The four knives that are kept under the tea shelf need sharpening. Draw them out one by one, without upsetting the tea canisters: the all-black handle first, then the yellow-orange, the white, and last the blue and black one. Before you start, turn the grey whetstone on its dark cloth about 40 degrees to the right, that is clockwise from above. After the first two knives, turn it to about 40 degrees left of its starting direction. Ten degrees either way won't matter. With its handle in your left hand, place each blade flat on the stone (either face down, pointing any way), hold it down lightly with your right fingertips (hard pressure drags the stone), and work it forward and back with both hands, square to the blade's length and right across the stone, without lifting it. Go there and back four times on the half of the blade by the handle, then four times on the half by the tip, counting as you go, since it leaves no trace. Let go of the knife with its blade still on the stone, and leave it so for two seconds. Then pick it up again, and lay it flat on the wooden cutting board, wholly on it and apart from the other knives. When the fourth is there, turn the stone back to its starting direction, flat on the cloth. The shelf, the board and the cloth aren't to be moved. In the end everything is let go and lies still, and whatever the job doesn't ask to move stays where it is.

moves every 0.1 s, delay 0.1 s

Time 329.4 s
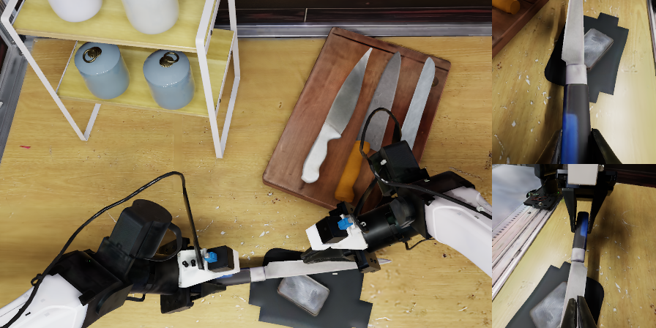C564 R520692300417550475473505596000 L487697290570570512513505401026

hold
R496513500 L499511500
R493524499 L499519500500499500490
R493526499 L498522499
R495530499 L496528497
R497528502 L496525497
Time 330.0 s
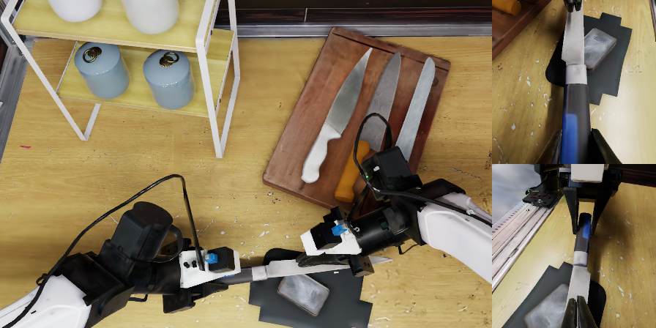C564 R517696299417550474472504596000 L487700291571569513513506401026

R498527501 L497523498
R499522500 L497519497
R499520500 L497516497
R500518500 L496514497
R501520498 L496514496
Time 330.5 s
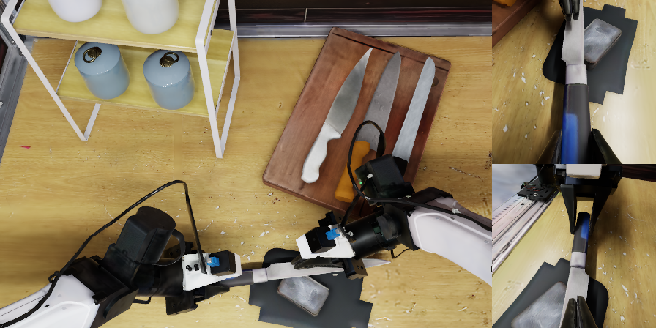C564 R516702300417549475473503596000 L488703292572568514513507401026

R501520497 L495515495497499502490
R501517497 L495515494497499502490
R501516497 L494514494497499502490
R502517497 L494513494497500502490
R503517497497500498500 L494513494497500502490
